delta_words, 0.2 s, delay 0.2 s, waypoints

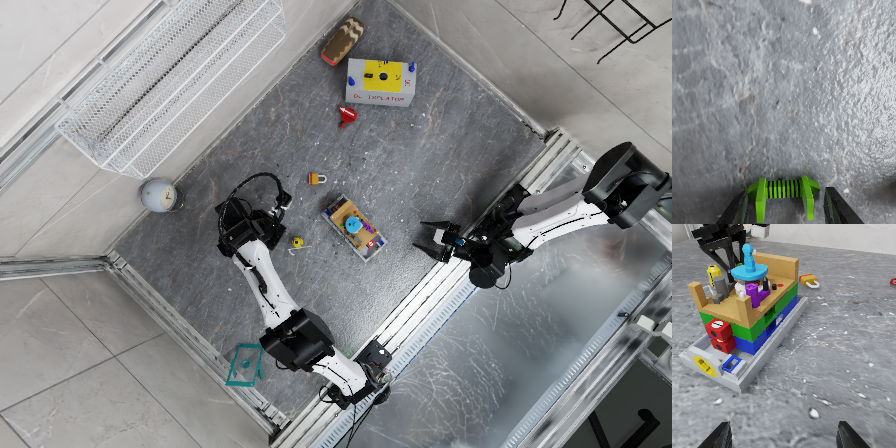R 229 856 34, -89 32 33, 35 0 94, 60. L -179 905 64, 16 96 21, 81 -1 -58, 44. Camera 928, 0 100 7, 100 0 0

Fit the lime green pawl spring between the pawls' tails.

R right 0 tipaway 0 close 1 L left 1 near 1 tipaway 0 close 19
